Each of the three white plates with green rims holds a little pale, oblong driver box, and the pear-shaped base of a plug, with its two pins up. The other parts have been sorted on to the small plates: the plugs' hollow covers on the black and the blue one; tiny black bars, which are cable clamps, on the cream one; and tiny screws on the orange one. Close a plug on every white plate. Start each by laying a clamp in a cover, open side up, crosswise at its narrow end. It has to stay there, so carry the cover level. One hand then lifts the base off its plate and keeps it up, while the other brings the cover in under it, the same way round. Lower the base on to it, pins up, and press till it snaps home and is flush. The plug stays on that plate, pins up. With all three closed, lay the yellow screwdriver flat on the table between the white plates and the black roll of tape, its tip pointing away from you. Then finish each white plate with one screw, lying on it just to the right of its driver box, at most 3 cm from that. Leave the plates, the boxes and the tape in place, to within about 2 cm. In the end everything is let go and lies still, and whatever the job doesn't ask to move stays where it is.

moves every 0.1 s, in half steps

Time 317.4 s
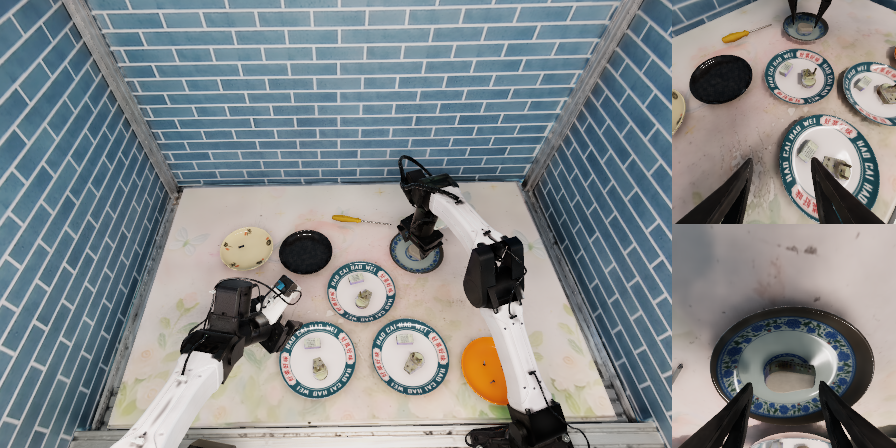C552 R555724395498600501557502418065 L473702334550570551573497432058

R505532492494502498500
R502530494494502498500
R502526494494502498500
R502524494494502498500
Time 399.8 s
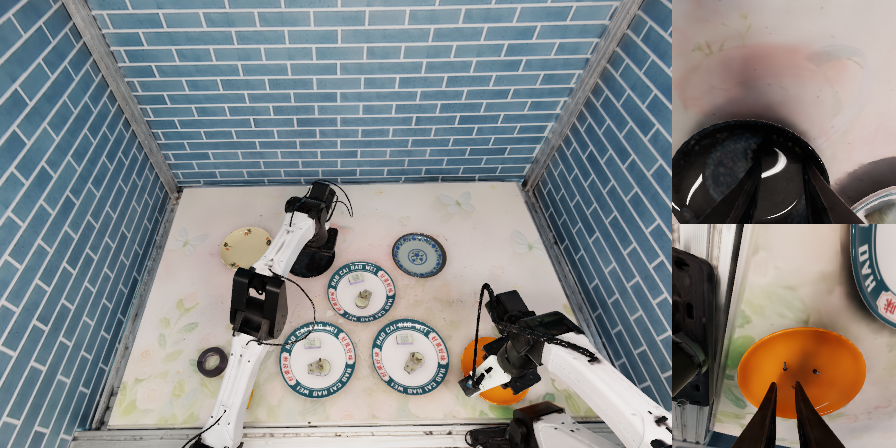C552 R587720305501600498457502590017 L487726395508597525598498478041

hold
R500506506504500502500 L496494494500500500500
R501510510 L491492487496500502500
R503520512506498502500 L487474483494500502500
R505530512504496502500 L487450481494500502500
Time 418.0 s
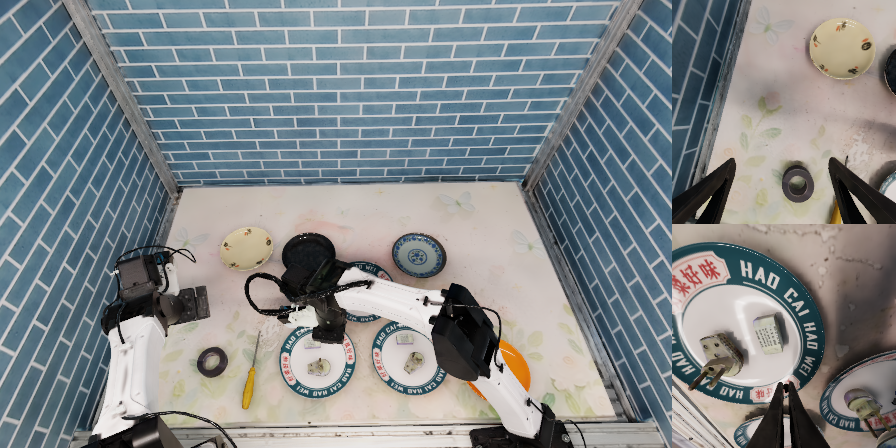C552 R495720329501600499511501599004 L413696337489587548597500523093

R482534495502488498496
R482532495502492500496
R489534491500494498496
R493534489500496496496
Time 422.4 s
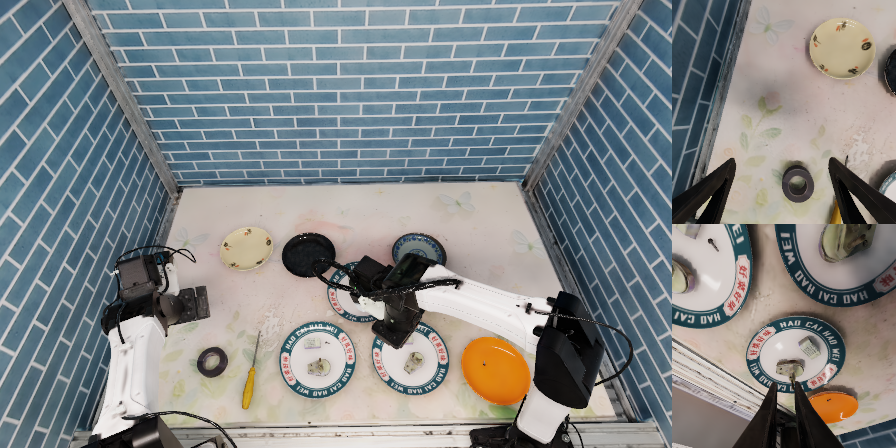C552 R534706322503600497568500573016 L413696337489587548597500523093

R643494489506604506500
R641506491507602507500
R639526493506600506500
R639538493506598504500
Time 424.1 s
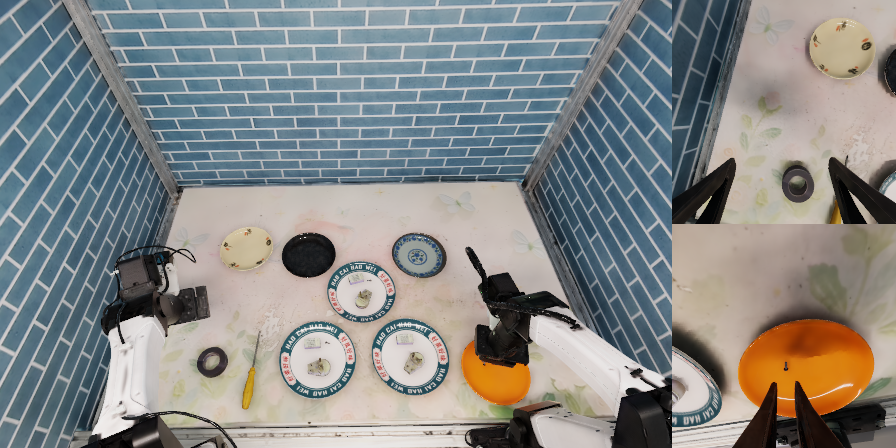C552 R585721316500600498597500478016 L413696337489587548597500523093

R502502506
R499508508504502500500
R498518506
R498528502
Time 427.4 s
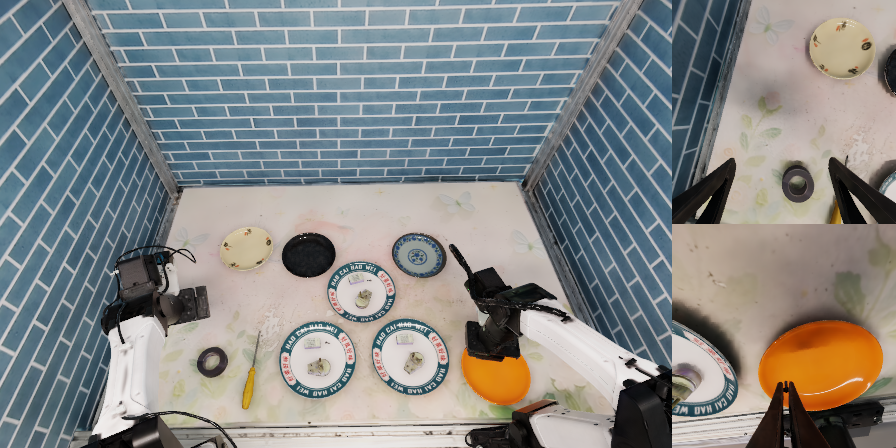C552 R580718318500600497599499485004 L413696337489587548597500523093

R370476572506442502496
R361486577506440502496
R380498573510448505496
R396506566509454507496
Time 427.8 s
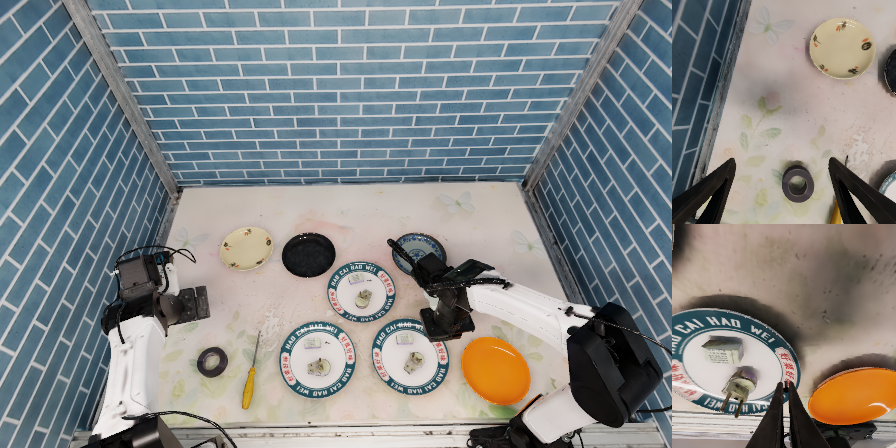C552 R556718328502600496598499519004 L413696337489587548597500523093

R436518543509470507496
R459524531507482507496
R474524518508490505496
R481524511506494504496
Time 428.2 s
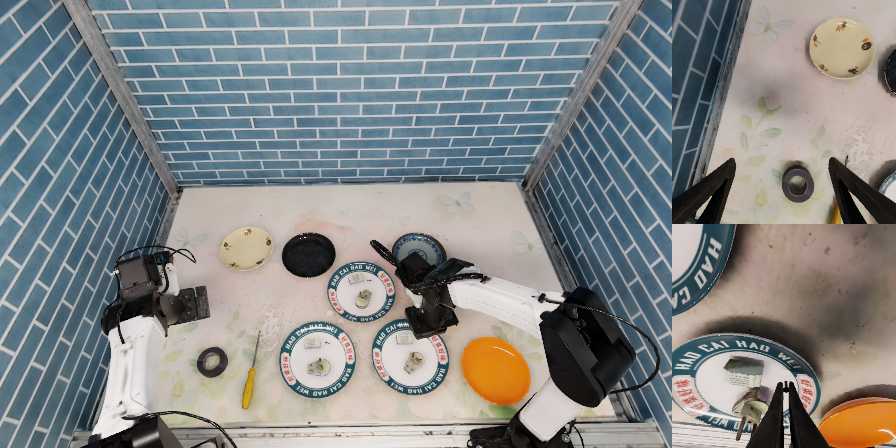C552 R551722332500600498596500527004 L413696337489587548597500523093

R488524503502496502496
R492520501
R494512502
R494508502500498500496
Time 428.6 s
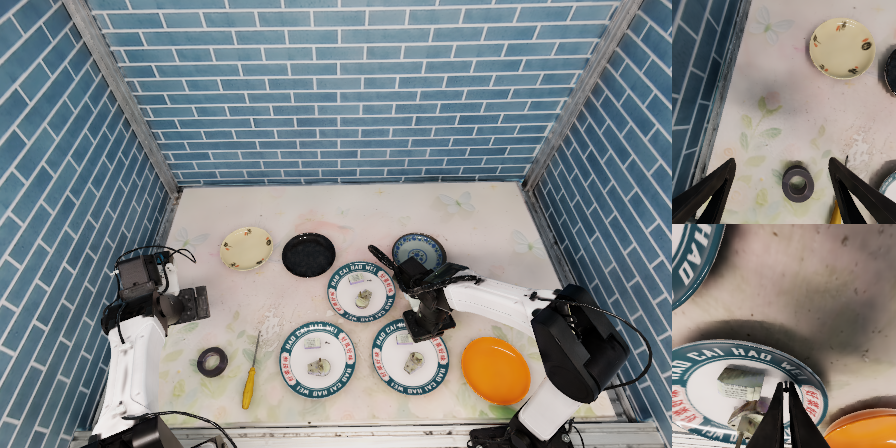C552 R550726331501600498596500529004 L413696337489587548597500523093

R494504502
R496502502
R494498504
R494496506
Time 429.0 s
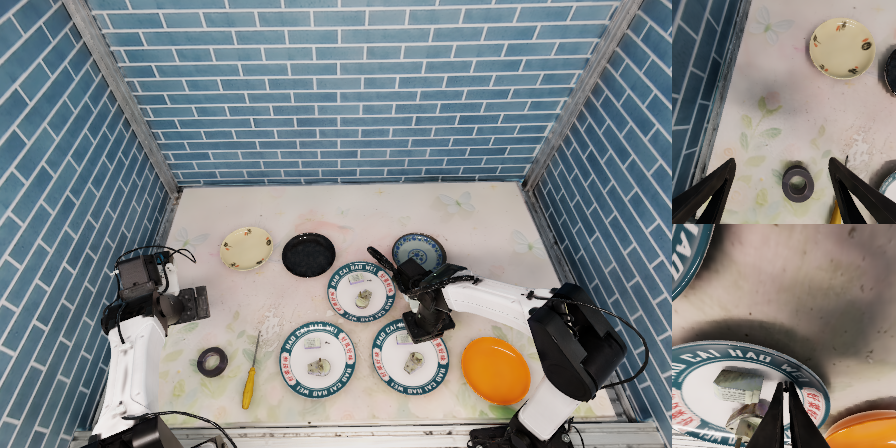C552 R550726331501600497596500529004 L413696337489587548597500523093

R494496506
R494496506
R494496506
R496496506
R496496506
R496496506
R496496504
R498496504
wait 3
R500500500502500500514
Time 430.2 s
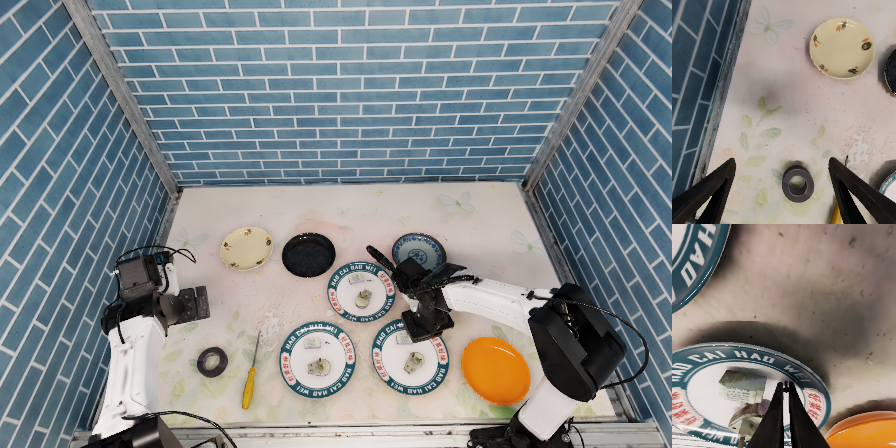C552 R550726332501600498596500529005 L413696337489587548597500523093

R500500500500500500506
hold
hold
hold
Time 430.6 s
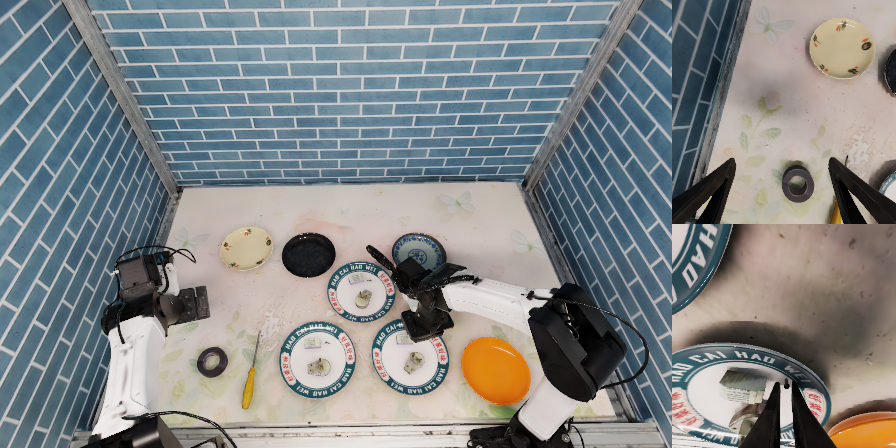C552 R549726332501600498596500529010 L413696337489587548597500523093

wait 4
R504494494
R509490489496500496500
R511470489496500496500
R511450489496500496500
R515428511508502501500
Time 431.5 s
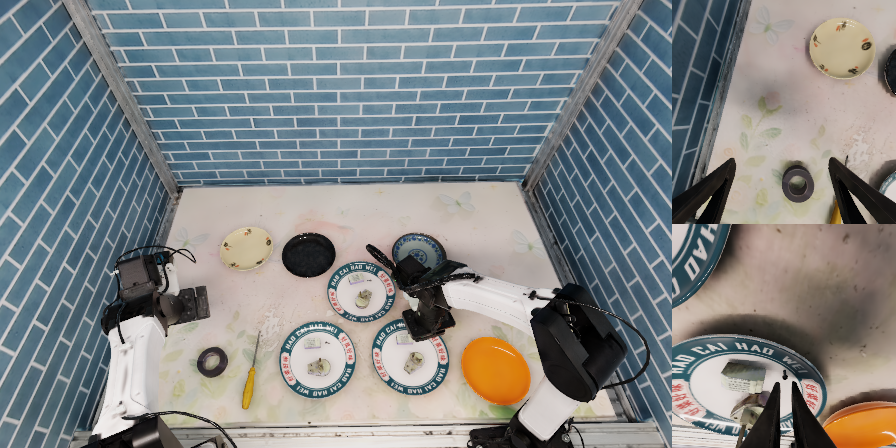C552 R550723331502600496596499529010 L413696337489587548597500523093

R522414530519502508500
R555420563539504513540
R585432589553508518540
R620452604563510519540
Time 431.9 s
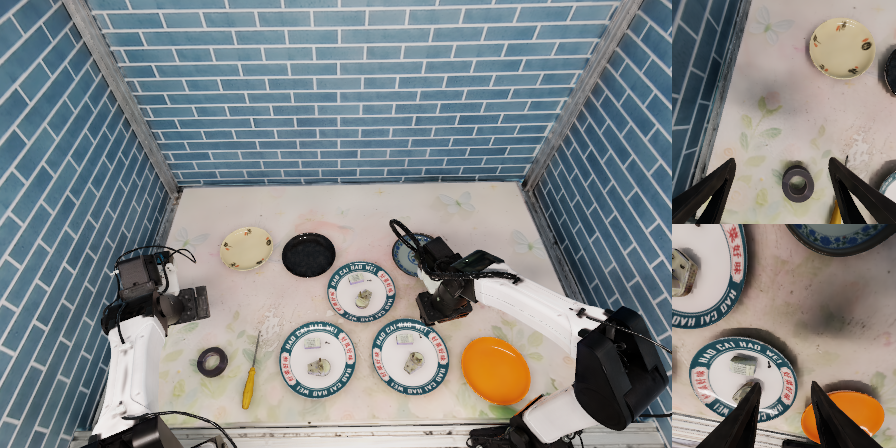C552 R558711340493599514597503525054 L413696337489587548597500523093

R634468609567506517540
R631478599563502511534
R623478592561498509515
R591486563544494504500
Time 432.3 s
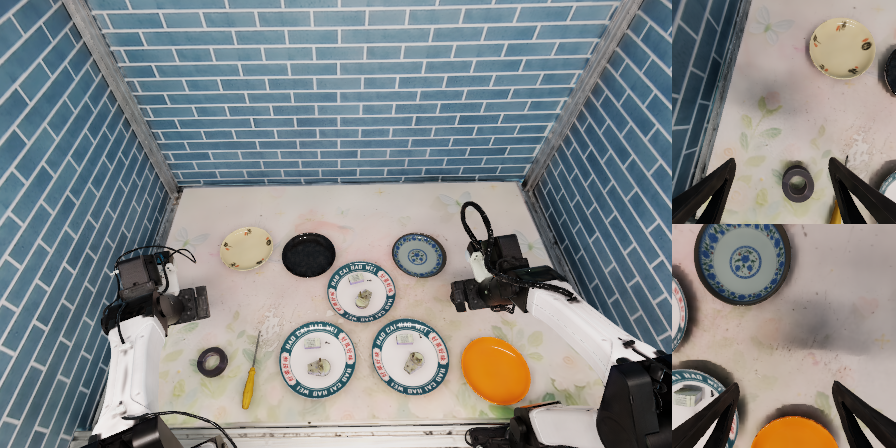C552 R580709351491592537598502517092 L413696337489587548597500523093

R567492537530494500500
R530492522520492500500
R507494513514490501500
R499492510512494501500
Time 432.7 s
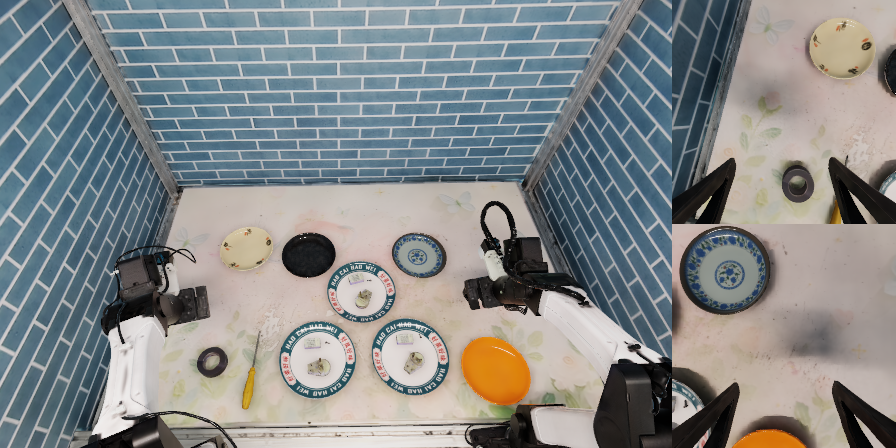C552 R588710354491589545598500519092 L413696337489587548597500523093

R499492508510496503500
R502494506508500503500
R502494506508500503500
R502494504506500502500
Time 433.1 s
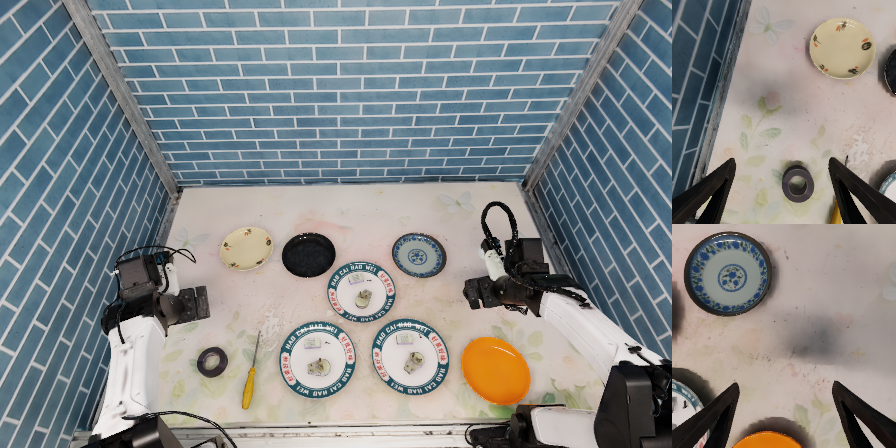C552 R588709355490588547598500521092 L413696337489587548597500523093

R502496504
hold
hold
hold
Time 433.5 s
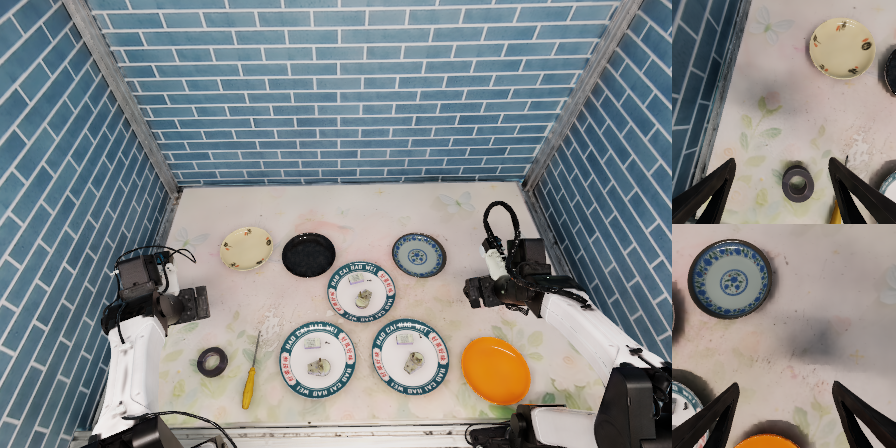C552 R588708355489587549598500521092 L413696337489587548597500523093

hold
hold
hold
hold
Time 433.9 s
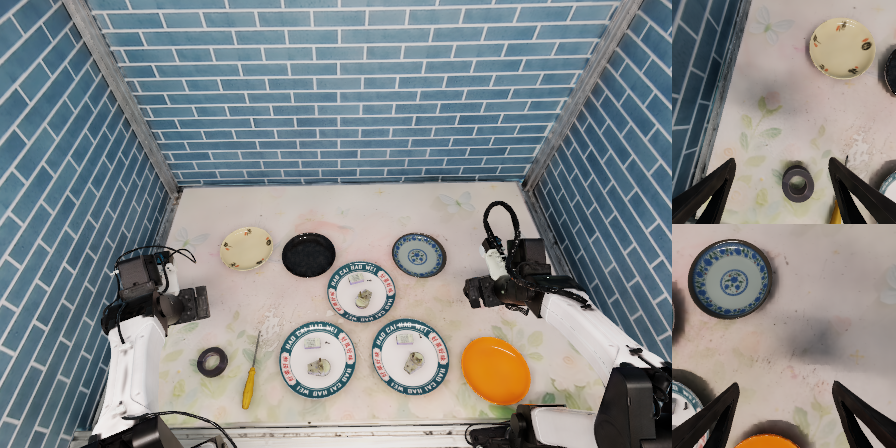C552 R588708355489587549598500521092 L413696337489587548597500523093

hold
hold
hold
hold
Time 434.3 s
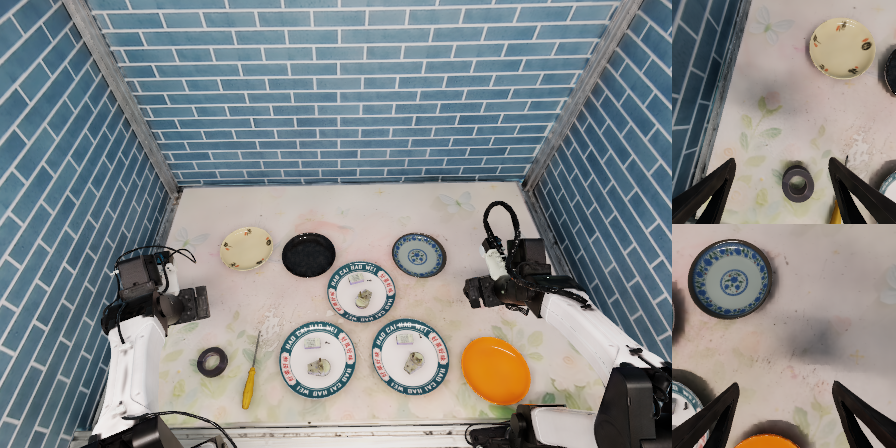C552 R588708355489587549598500521092 L413696337489587548597500523093

hold
hold
hold
hold
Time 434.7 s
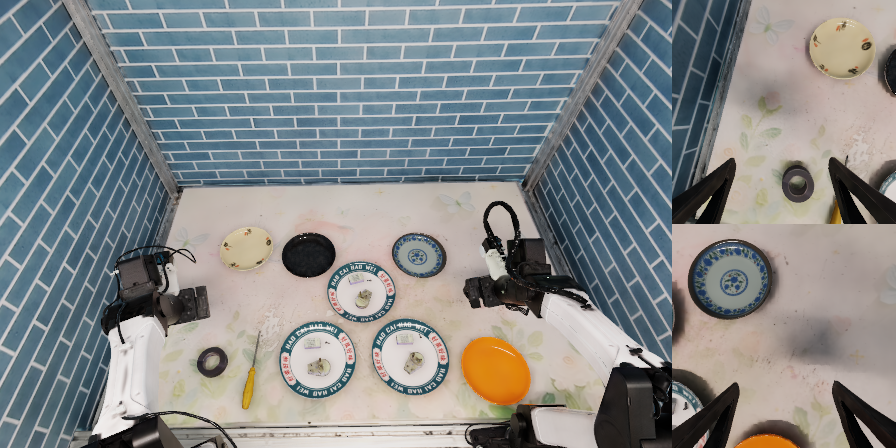C552 R588708355489587549598500521092 L413696337489587548597500523093

done
